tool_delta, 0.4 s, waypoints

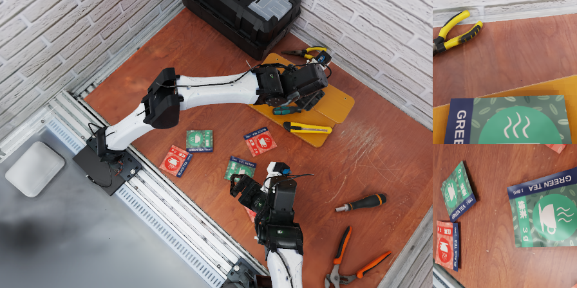R 79 847 137, -36 73 58, 71 62 -34, 88. L 263 794 429, 54 66 51, 68 1 -73, 76. Camera 957, 0 96 29, 100 0 0

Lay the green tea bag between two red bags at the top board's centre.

R500500500500500501501 L500502502499500501496
